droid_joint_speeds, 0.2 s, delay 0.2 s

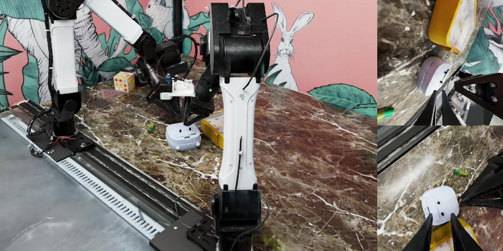R joints 46 109 81 -52 -26 -91, 221 28 86, -20 42 -88, 69 70 18, 31. L joints -15 96 49 -33 52 -28, 239 96 72, -13 -79 -60, 16 -62 77, 9. Camera -406 -567 579, 62 59 -51, 69 -73 0

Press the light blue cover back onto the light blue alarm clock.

[0.01, 0.20, 0.28, -0.27, 0.08, -0.44, 0.67, -0.03, -0.02, -0.14, 0.20, 0.03, 0.36, 1.00]
